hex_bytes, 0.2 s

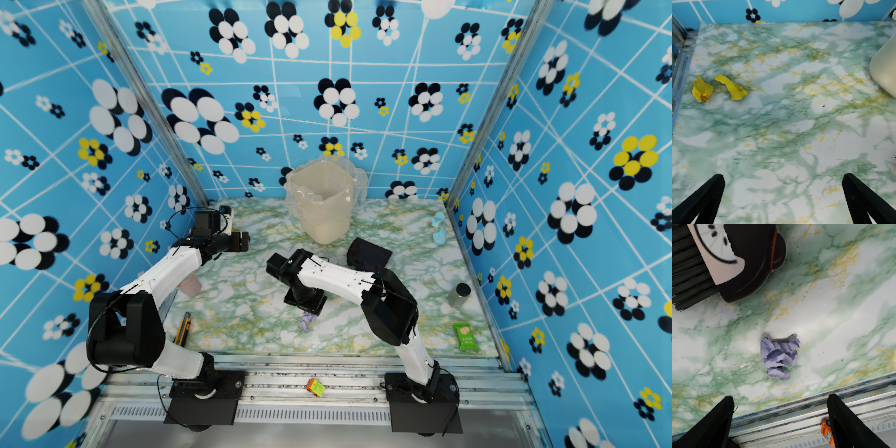R -96 784 319, 1 100 -1, 92 -2 -38, 74. L -361 715 539, 2 73 68, 100 0 -2, 93. Camera 874, -1 76 65, 100 1 0

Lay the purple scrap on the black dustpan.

80D8077F88048017F7363800800800800800800000
